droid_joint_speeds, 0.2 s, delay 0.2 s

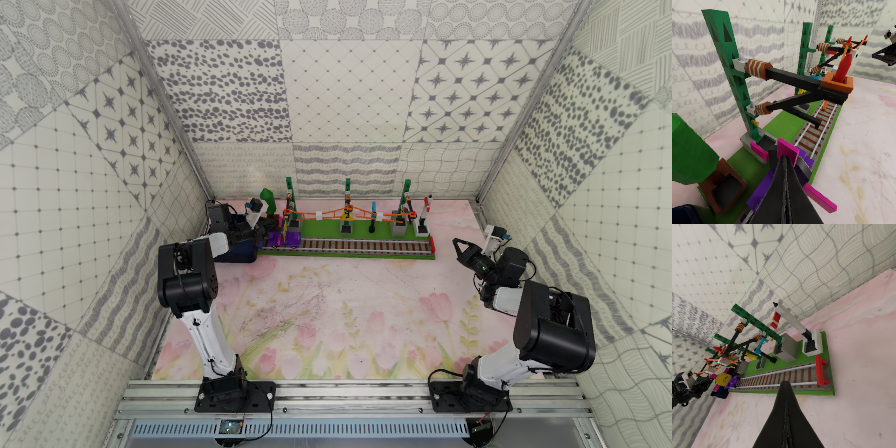R joints -22 89 29 47 -44 34, 396 -337 159, 91 38 -17, 17 -71 -69, 0. L joints 11 115 70 6 62 35, 486 249 144, 53 -81 -27, -83 -55 2, 0. Camera -135 44 878, 64 0 -76, 0 -100 0

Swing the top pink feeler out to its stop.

[0.00, 0.00, 0.00, 0.00, 0.00, 0.00, 1.00, 0.00, 0.00, 0.00, 0.00, 0.01, 0.01, 1.00]
